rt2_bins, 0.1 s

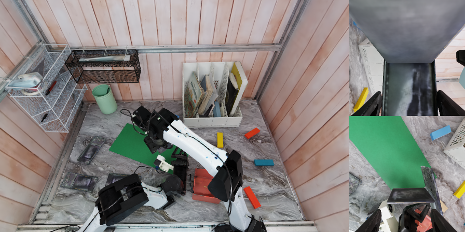R 337 -22 217, 36 -1 -93, 46 -87 19, 65. L 330 -107 155, 97 -18 15, -12 13 98, 75. Camera -77 -55 889, 63 -4 -78, -9 -100 -2

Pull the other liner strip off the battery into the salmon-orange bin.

0 128 128 127 128 129 128 66 128 128 128 128 128 128 90
